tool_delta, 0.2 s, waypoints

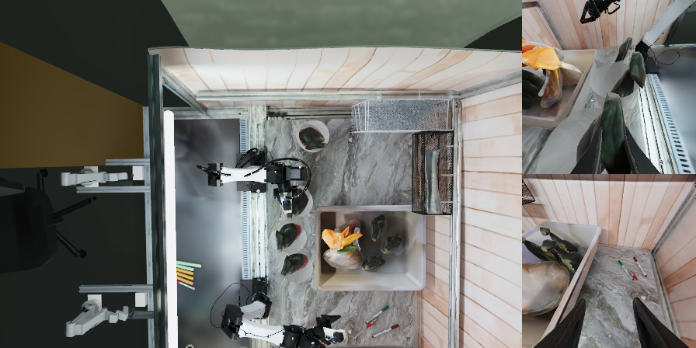R 306 1760 -690, 88 44 17, 19 1 -98, 60. L 94 1796 -202, 18 42 -89, -98 9 -16, 23. Camera 2020, -1 100 -3, 100 1 0

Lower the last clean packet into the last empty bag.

R500500500500500500499 L494513505495505493477
